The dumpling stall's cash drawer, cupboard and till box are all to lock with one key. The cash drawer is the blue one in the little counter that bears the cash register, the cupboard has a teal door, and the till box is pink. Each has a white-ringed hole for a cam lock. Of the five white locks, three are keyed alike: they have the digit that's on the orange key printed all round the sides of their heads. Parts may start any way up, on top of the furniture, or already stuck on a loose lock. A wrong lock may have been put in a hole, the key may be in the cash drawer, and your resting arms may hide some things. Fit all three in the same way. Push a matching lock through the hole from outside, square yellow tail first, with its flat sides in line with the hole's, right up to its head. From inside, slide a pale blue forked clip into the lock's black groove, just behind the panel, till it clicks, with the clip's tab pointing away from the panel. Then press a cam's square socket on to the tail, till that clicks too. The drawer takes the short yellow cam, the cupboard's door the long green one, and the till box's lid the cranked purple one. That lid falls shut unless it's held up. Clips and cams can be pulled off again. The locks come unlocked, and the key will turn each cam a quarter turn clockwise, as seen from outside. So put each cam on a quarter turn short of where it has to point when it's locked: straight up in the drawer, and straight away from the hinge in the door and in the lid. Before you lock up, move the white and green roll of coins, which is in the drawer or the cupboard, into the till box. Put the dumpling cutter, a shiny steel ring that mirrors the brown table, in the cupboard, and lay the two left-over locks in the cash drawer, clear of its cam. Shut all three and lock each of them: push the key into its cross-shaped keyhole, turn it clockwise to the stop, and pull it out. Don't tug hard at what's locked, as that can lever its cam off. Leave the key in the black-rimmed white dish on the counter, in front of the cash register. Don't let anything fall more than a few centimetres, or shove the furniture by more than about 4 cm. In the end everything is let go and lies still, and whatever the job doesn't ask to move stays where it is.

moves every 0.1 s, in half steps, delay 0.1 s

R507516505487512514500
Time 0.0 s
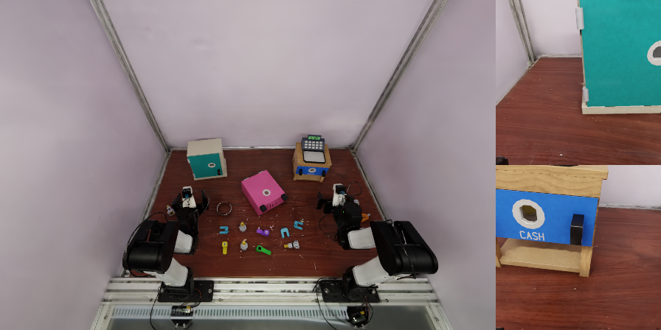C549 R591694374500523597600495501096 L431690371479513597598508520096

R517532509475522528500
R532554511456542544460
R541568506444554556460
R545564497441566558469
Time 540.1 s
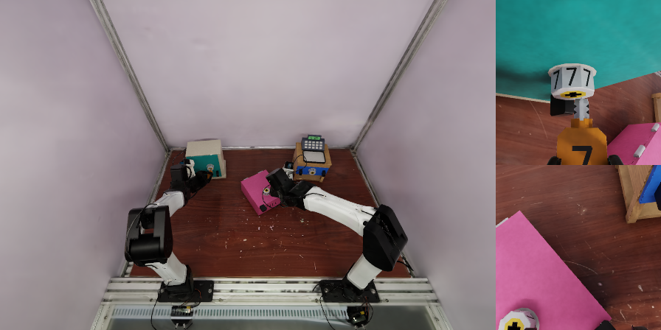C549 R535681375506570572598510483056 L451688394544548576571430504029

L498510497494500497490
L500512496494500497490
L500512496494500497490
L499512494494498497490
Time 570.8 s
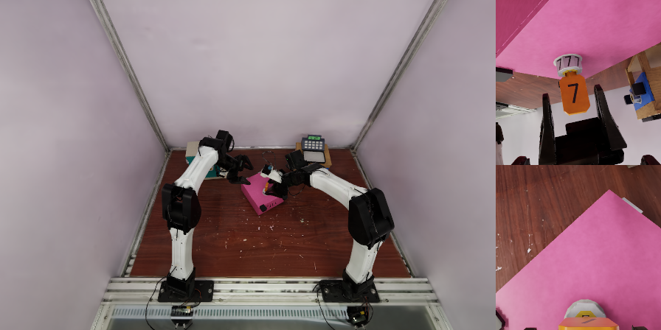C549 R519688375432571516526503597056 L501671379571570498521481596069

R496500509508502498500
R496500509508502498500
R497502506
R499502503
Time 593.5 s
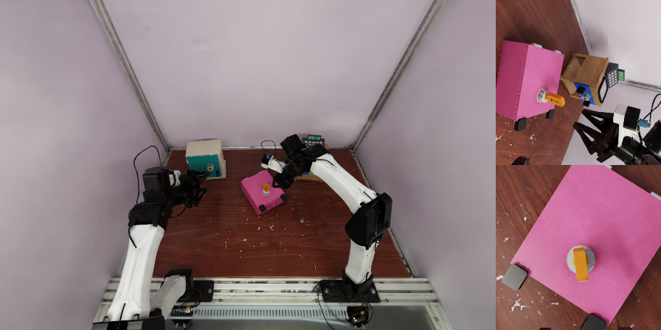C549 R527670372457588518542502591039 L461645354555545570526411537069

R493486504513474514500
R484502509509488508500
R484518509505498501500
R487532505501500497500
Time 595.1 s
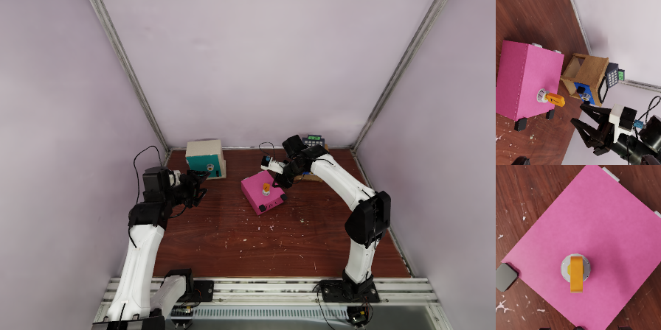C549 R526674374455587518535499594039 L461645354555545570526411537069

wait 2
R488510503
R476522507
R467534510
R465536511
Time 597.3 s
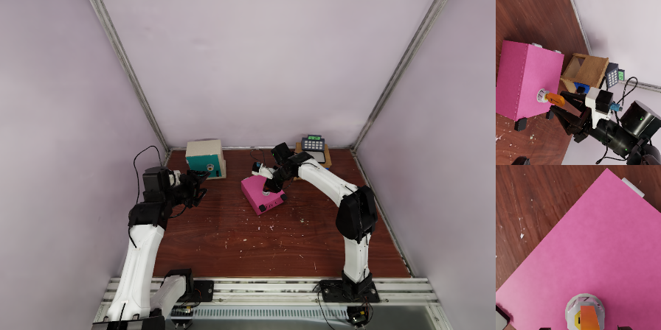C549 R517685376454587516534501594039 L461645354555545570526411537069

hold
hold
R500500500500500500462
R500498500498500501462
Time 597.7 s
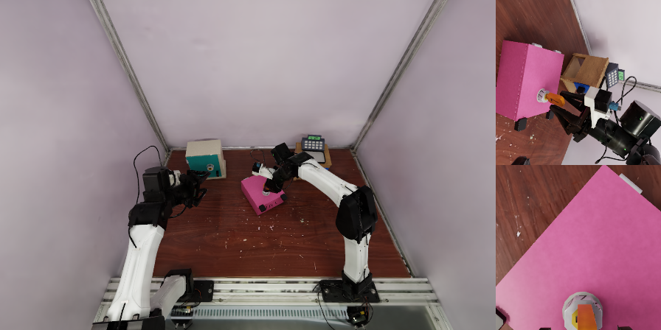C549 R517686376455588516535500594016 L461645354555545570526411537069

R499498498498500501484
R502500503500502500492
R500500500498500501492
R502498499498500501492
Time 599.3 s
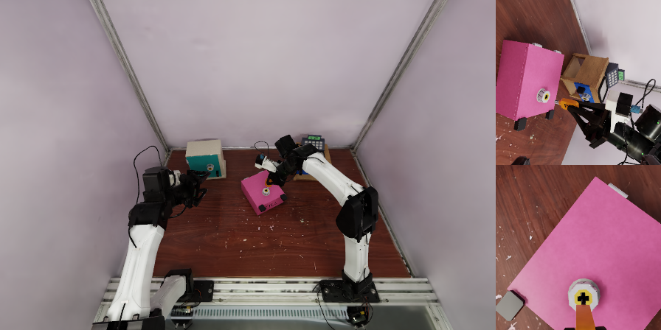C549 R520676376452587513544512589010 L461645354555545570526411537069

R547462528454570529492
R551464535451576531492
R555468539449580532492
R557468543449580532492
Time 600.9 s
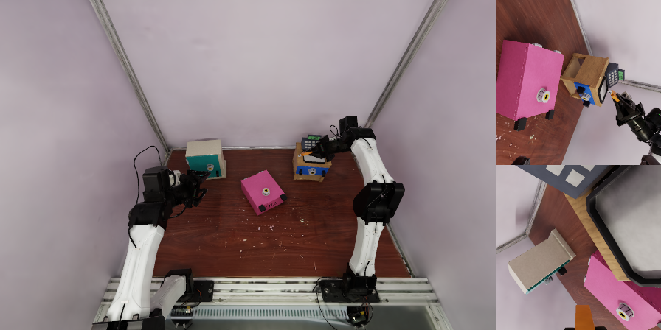C549 R569661409431562537528571435010 L461645354555545570526411537069

R564492539452554553492
R556488537457548550492
R544470532475536540492
R534454527489528532492
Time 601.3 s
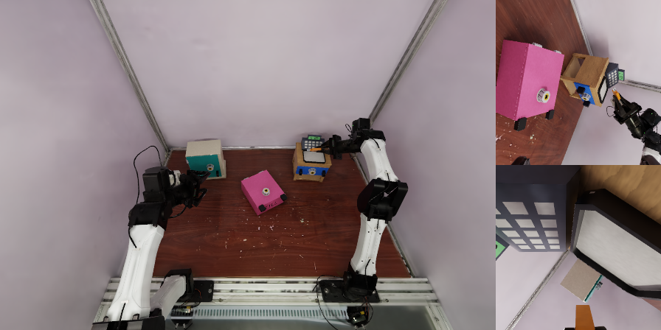C549 R580663414428555542492553416010 L461645354555545570526411537069

R521470525504516519492
R516492523516508507492
R508514514515504503492
R505516504515502498492
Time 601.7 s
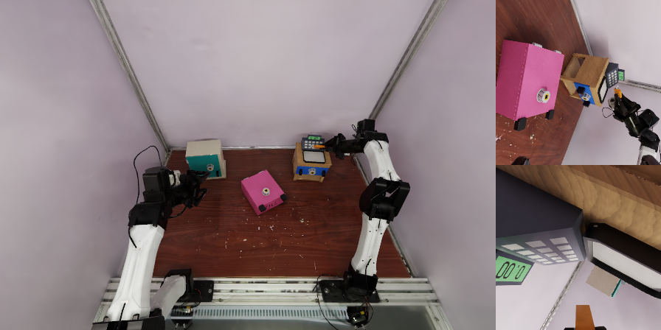C549 R582668417427551545481548414010 L461645354555545570526411537069

R503492501517500497492
R503474498519500496492
R494482501514500492492
R486498504508498491492
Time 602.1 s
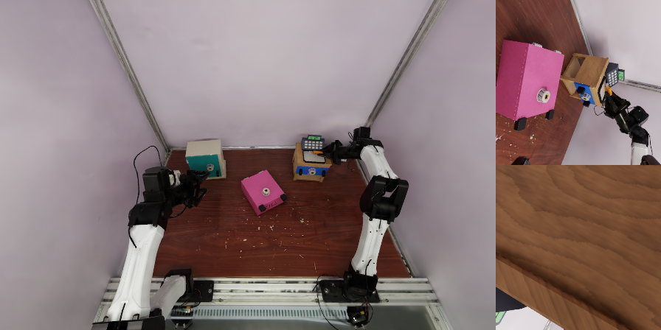C549 R582673417426550545480548414010 L461645354555545570526411537069

R488498503507500492492
R495498503507500492492
R496498500505500493492
R496498500504500491492
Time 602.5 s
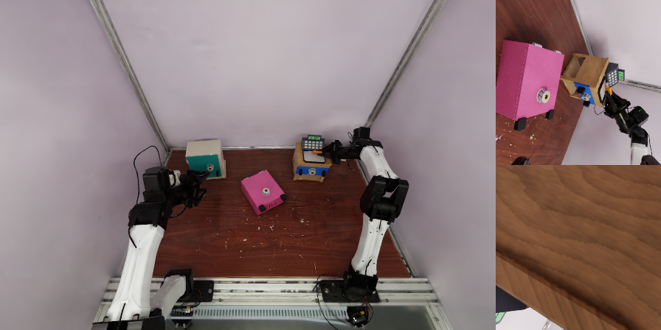C549 R582673417426550545481549415010 L461645354555545570526411537069

R496498500504500491492
R497498499504500491492
R497498499504502491492
R499498498503500494492
R499496498
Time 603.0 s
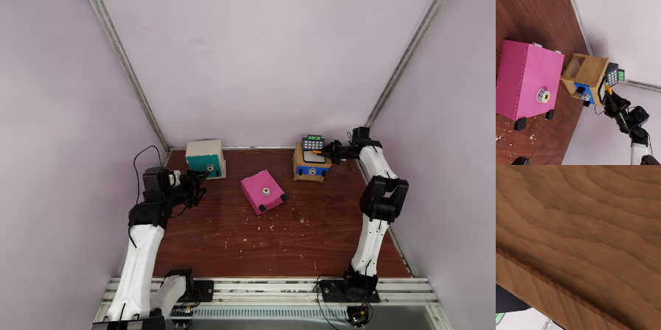C549 R582673417428551546481550416010 L461645354555545570526411537069

hold
R499496498
R499496498
R499496498
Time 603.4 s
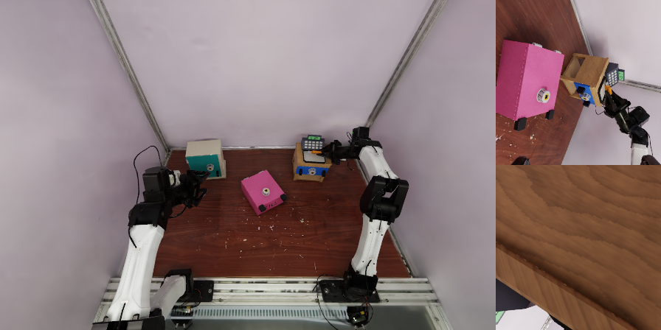C549 R582673417428551546482551416010 L461645354555545570526411537069

R499496498
R499496498
R499496498
R500496500
R500496500
hold
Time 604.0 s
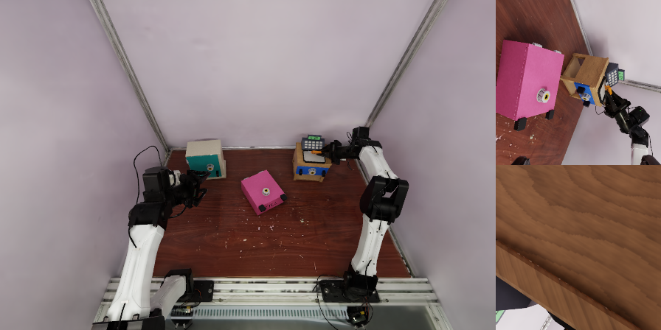C549 R581673417428552547482551416010 L461645354555545570526411537069

hold
hold
hold
hold
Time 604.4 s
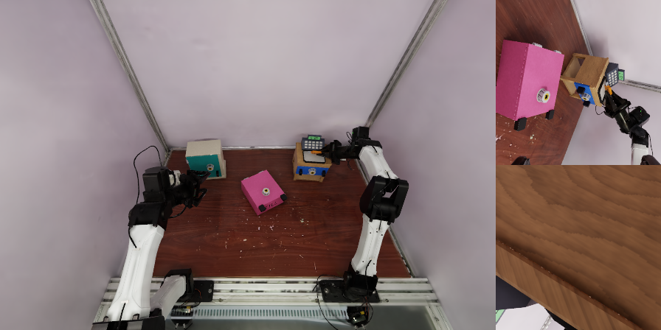C549 R581673417428552546482551416010 L461645354555545570526411537069

hold
hold
hold
R500498500500500500514
R500498500500500500513
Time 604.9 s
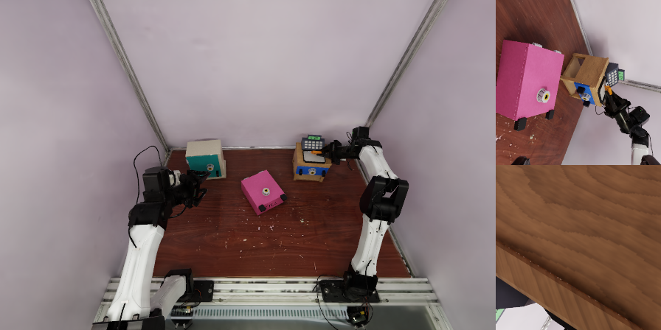C549 R581673417428552546482550415011 L461645354555545570526411537069

R500498500500500500510
hold
hold
hold
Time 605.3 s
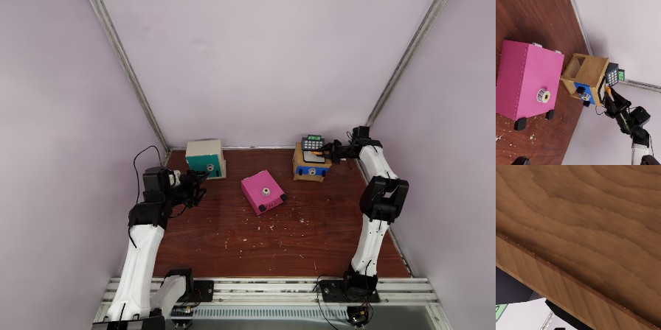C549 R581673417428552546482551416021 L461645354555545570526411537069

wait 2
R520482486501500502500
R538464473503498505500
R547454466503496505500
R551446461505498504500
R550440462506498503500
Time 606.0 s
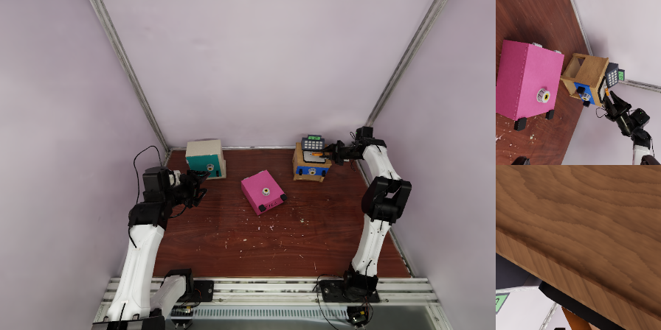C549 R587670414428553545482549415021 L461645354555545570526411537069

R540444458506496506500
R535442468507496505500
R535444477511498503500
R521460488509498504500
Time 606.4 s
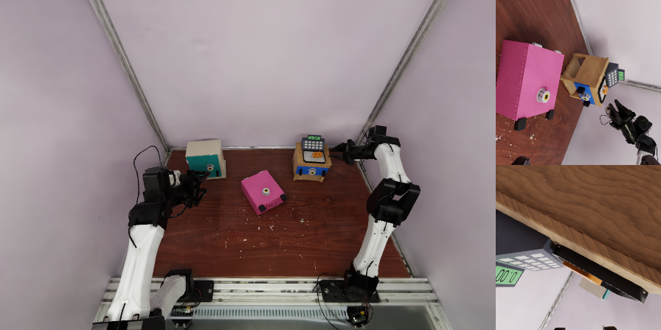C549 R594665409429553546483550415021 L461645354555545570526411537069

R504480495505498504500
R492494498
R492498502502498503500
R490504503501500502500
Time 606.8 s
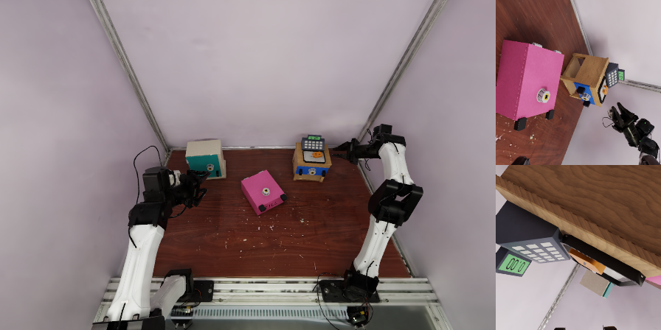C549 R595664409429553546482550415021 L461645354555545570526411537069

R493502504
R493500504
R498494504
R500492504
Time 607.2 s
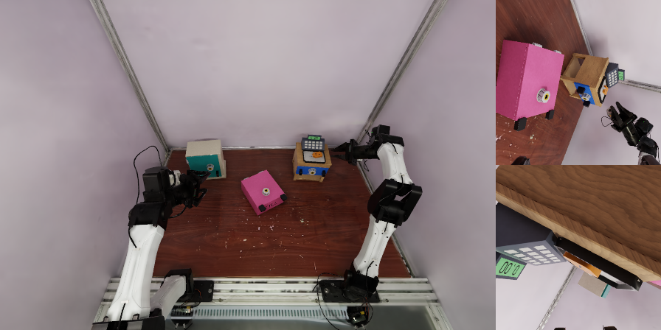C549 R594665409428553545483550415021 L461645354555545570526411537069

R500494504
R500494504
R499494503
R498492501
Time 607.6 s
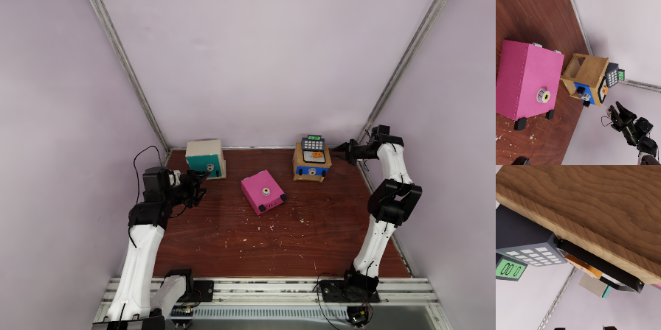C549 R594665409429553546482550415021 L461645354555545570526411537069

R500490500
R500492500
hold
hold
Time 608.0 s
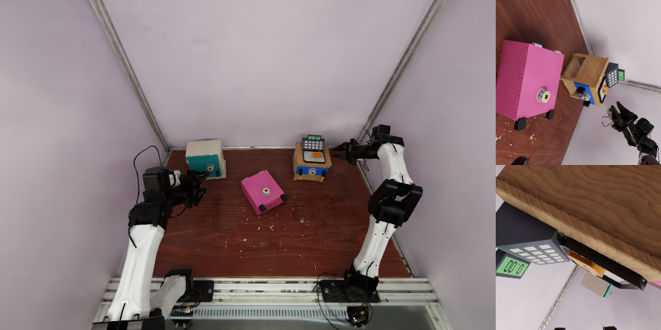C549 R594664409429552547482551416021 L461645354555545570526411537069

hold
hold
hold
hold
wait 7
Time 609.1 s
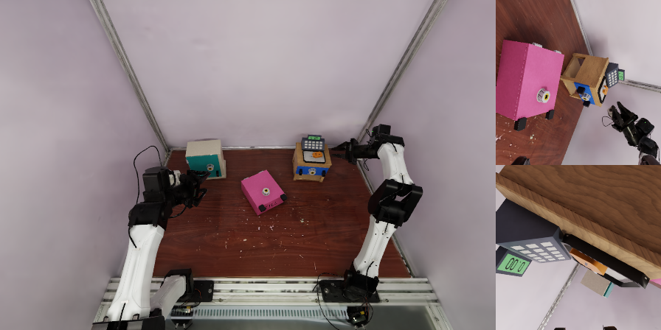C549 R594664409428552547482551416021 L461645354555545570526411537069

done
